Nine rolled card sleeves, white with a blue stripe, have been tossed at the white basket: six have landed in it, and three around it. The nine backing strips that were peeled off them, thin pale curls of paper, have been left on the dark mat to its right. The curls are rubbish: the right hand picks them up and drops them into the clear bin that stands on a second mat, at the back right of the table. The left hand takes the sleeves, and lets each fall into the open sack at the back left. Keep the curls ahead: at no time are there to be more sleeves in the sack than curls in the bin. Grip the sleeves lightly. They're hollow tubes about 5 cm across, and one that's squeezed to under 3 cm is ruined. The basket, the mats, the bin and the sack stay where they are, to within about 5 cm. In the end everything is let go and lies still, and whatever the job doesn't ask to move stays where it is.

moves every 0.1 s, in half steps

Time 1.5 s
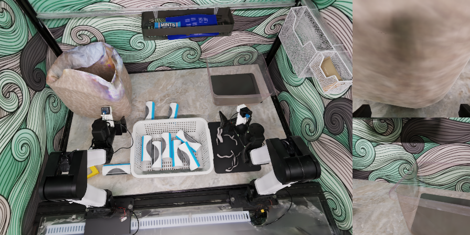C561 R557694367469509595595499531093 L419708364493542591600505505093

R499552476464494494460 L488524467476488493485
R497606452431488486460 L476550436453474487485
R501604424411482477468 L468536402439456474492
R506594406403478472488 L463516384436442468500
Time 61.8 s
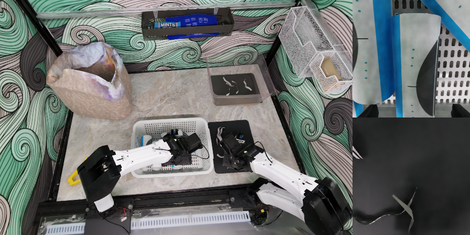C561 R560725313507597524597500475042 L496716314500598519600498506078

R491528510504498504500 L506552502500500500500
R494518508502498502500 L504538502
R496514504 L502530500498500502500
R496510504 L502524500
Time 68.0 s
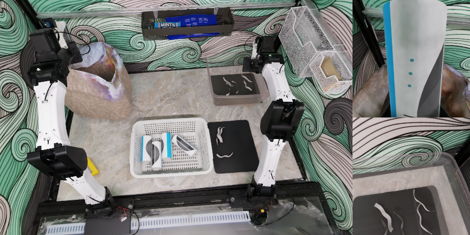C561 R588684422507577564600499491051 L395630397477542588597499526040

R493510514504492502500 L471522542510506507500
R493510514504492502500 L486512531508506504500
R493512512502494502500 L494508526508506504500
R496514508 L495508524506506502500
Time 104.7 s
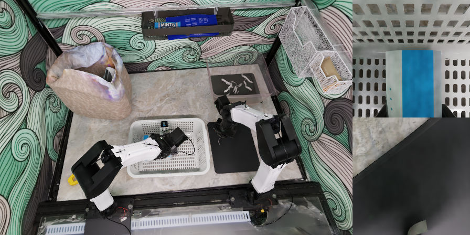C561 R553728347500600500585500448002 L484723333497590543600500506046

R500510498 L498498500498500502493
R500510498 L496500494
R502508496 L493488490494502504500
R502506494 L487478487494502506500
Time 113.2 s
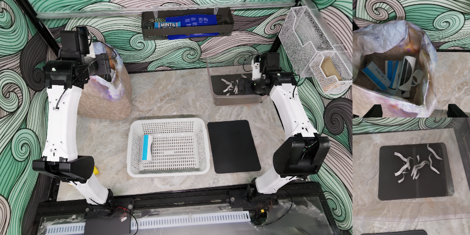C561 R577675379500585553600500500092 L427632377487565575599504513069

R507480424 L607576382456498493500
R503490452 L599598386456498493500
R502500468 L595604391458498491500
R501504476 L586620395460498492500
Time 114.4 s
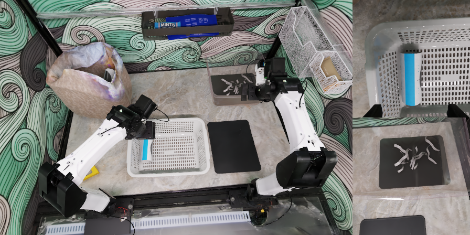C561 R578672372500585552600500499092 L462690332500597524600499501069

L508570464482498501500
L505540478488498501500
L503526484492498502500
L503516488492498502500
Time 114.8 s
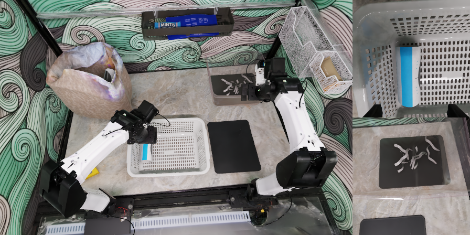C561 R578672372500585552600500500092 L462695330502598521600498501069

L501516486492498504500
L499514486492500504500
L499514486492500506500
L497514486492500506500
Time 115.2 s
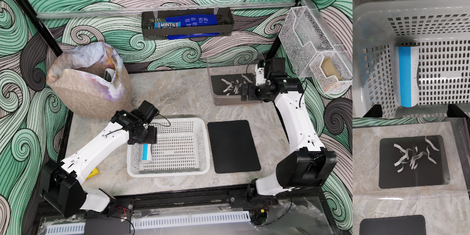C561 R578672372500585552600500499092 L463695330502598521600498501069

L497514488492500506500
L494512492494498504500
L494508494
L496502496
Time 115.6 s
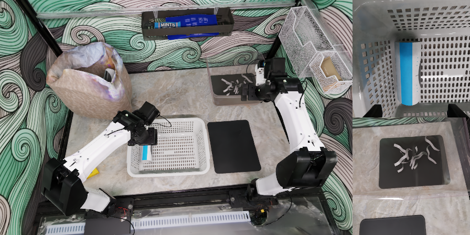C561 R578672372500585552600500499092 L463697328500598518600499502069

hold
hold
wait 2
L511520519508500494500
L520542535515502491500
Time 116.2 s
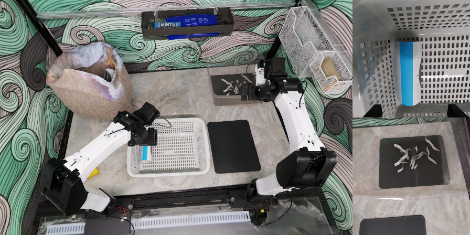C561 R578672372500585552600500499092 L463699328500598518600499502069

L518582535515502491500
L516606535512502493500
L511602525508502496500
L509586519506502496500
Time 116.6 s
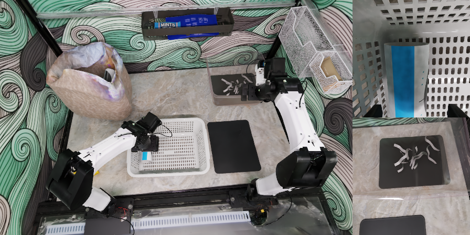C561 R578672372500585552600500499092 L462716328500599517600500502069

L509554519508502496500
L507540516506502496500
L505526514504502498500
L503520510
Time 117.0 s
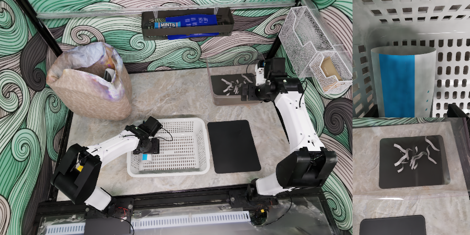C561 R578672372500585552600500499092 L462723328500599517600500502069

L502512506
L500506506
L500504506502502500496
L500504506
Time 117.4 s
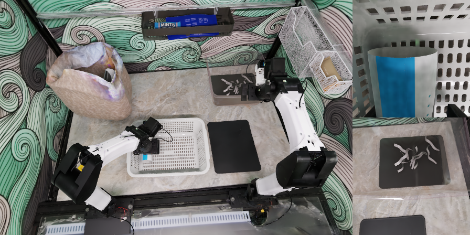C561 R578673372500586552600500499092 L463724328500598518600499502067

L500502506502502500484
L500504504502502500486
L498502504500502500482
L498502502500502502489
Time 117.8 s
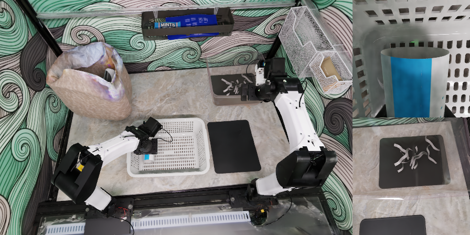C561 R578673372500586552600500499092 L463724328501598518600499501047

L496500500498500502493
L494502496
L491490489494500504500
L485478483492500506500
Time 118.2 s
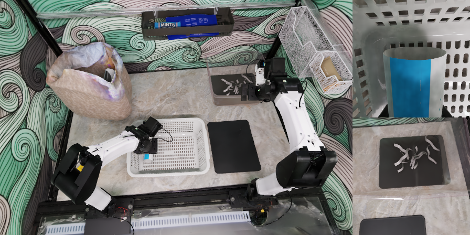C561 R578673372500586552600500499092 L463724328501598518600499501044

L483446481492500506500
L483416479494500506500
L491376489502500500500
L492354494508498496500
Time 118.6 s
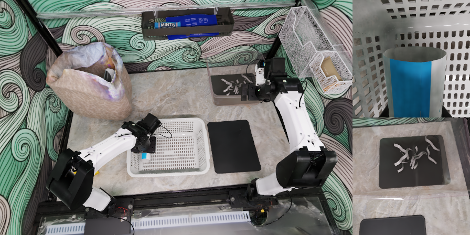C561 R578673372500586552600500499092 L462713327499599516600501500043

L494348496512498495500
L492350494512500493500
L496374498514500493500
L502394504517500491500
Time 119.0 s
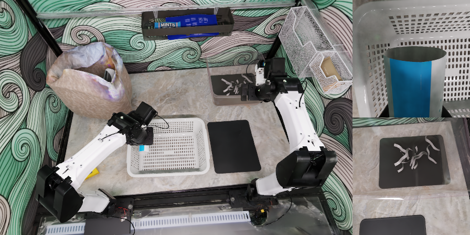C561 R578673372500586552600500499092 L463692329504597524600495500043

L500432502510498495500
L498458500506498496500
L496474498
L496476498
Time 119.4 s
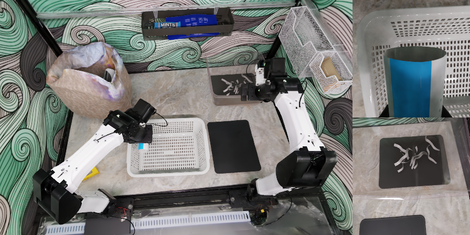C561 R578673372500586552600500499092 L463688329505596526600494500043

L498476500506500498500
L500476500506498498500
L500476502506498498500
L500480502506498498500
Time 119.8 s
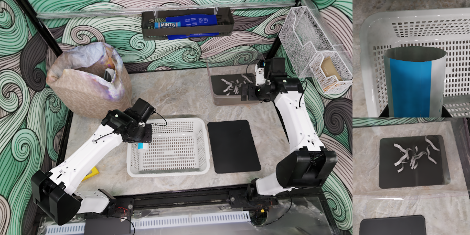C561 R578673372500586552600500499092 L463686329506596527600494500043

L498490502
hold
hold
hold
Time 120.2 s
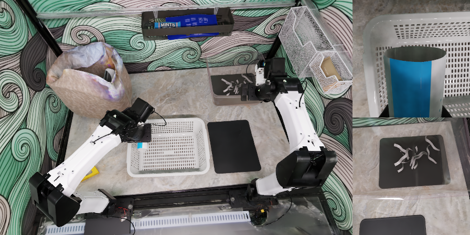C561 R578673372500586552600500499092 L462685329506596528600494501043

hold
L489482519510498503500
L478462539520496507500
L464426566534494508500
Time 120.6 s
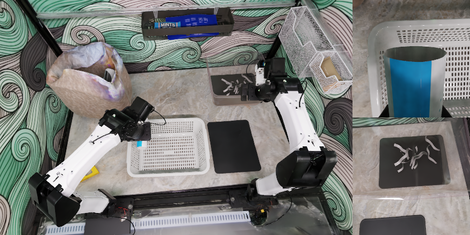C561 R578673372500586552600500499092 L461682331504594533600495502043

L453400585544490509500
L444382601550490509500
L443372609554492509500
L441370615554494509500
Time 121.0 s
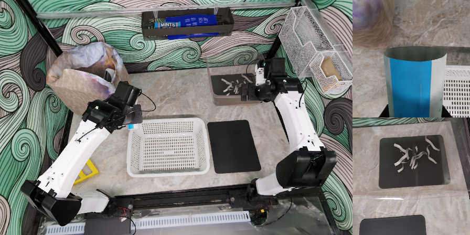C561 R578673372500586552600500499092 L453663346499583555600495509043

L441374619552496509500
L441382623547498511500
L440388625543500513500
L438392627541502513500
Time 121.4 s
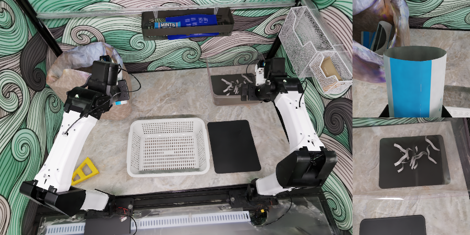C561 R578673372500586552600500499092 L441643363493568573599496513043

L436394626539502510500
L430400626538504508500
L428406628534508508500
L416420629534508508500
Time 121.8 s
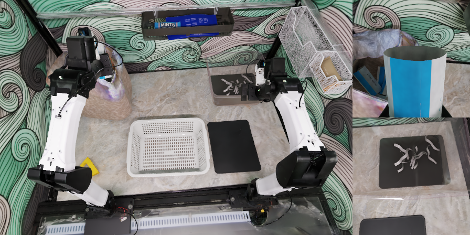C561 R578673372500586552600500499092 L427627381487553584598497517043

L406432631532510508500
L405468613526508508500
L408490599523508509500
L432518566511508509500
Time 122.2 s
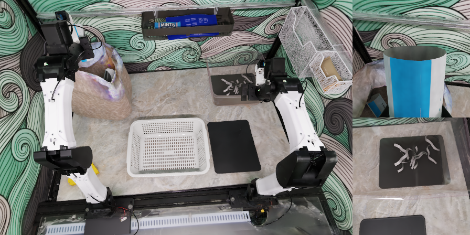C561 R578673372500586552600500499092 L409623395483544588598498520043

L449528547508508506500
L476526535504508504500
L492520530504510504500
L501502524506508504500
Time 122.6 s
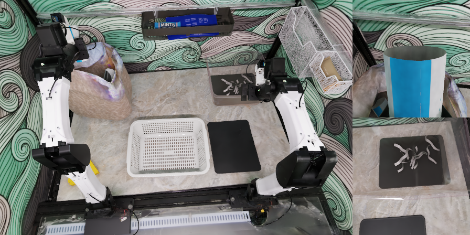C561 R578673372500586552600500499092 L404626398482544588598499520043

L503500522506508502500
L501504522506506502500
L501502522506506502500
L499506520504506502500
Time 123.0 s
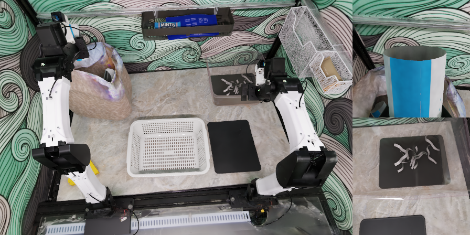C561 R578673372500586552600500499092 L404625399484542589598499518043

L499508514
L497510510
L500508504
hold
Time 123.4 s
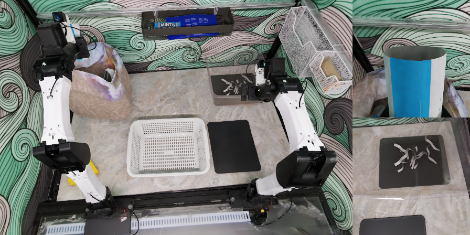C561 R578673372500586552600500499092 L404627401485542590599500516043

hold
hold
hold
L500502496498498500540
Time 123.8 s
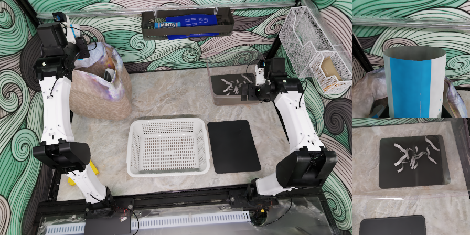C561 R578673372500586552600500499092 L404627401485542590599500516052

L500506494496500500540
L502516466486500497532
L506526440476500495511
L510530396464498494506
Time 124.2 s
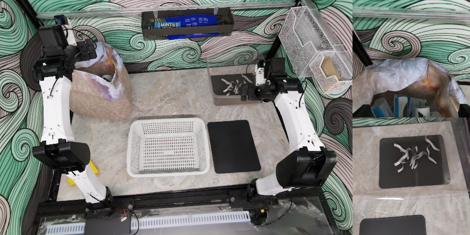C561 R578673372500586552600500499092 L404631398486548586599500517092

L517516357460498494500
L517492345466498494500
L515482349470498494500
L509482386480498497500
